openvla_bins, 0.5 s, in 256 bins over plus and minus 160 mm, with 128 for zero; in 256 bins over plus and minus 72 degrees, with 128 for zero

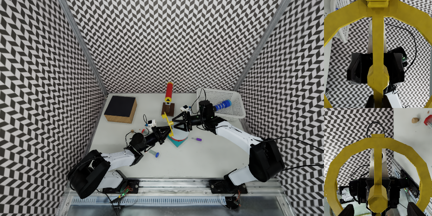R 75 86 751, -98 16 14, 22 66 72, 63. L 42 112 733, 85 -48 19, -22 -67 -71, 10. Camera 881, 0 -62 -79

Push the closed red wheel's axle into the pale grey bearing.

119 131 129 127 127 128 177 128 128 129 128 128 128 0
